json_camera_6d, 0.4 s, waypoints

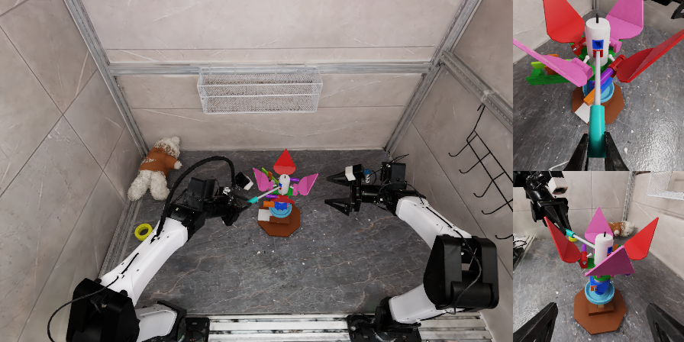R 232 60 809, -96 -7 28, 24 -75 61, 86. L -33 101 797, 71 0 70, 54 64 -55, 14. Camera 897, 0 -64 -77
{"right": {"position": [0.232, 0.060, 0.809], "rotation": [-0.170, -0.654, -0.737, 0.239, -0.753, 0.613], "gripper": 0.086}, "left": {"position": [-0.033, 0.101, 0.797], "rotation": [0.445, -0.772, -0.455, 0.541, 0.636, -0.550], "gripper": 0.014}}

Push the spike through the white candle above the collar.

{"right": {"position": [0.232, 0.060, 0.808], "rotation": [-0.170, -0.655, -0.736, 0.239, -0.752, 0.614], "gripper": 0.086}, "left": {"position": [-0.026, 0.099, 0.797], "rotation": [0.449, -0.777, -0.441, 0.545, 0.629, -0.554], "gripper": 0.000}}
